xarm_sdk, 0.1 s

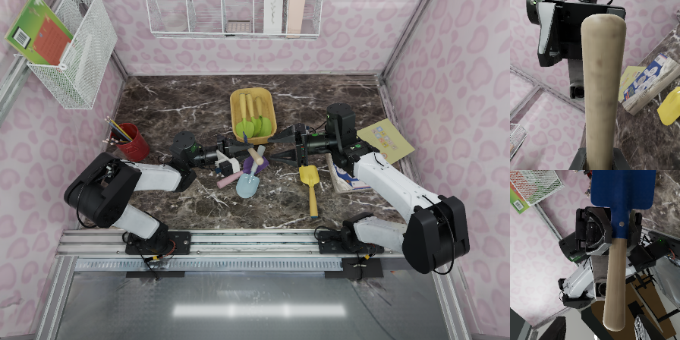R 204 -57 249, 0 98 -17, -49 -15 -86, 52. L 233 10 197, 16 -99 1, -56 -10 -82, 16. Camera -185 -8 877, 46 0 -89, 0 -100 -1
right.set_servo_cartesian([204.2, -56.9, 249.3, -101.4, 28.9, -5.3])
right.set_gripper_position(467)
left.set_servo_cartesian([232.7, 10.4, 197.1, -89.0, -34.6, -171.3])
left.set_gripper_position(145)

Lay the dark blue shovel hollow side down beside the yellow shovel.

right.set_servo_cartesian([204.2, -56.5, 248.2, -101.5, 29.0, -5.3])
right.set_gripper_position(468)
left.set_servo_cartesian([230.0, 11.4, 216.4, -85.9, -30.8, -173.3])
left.set_gripper_position(0)
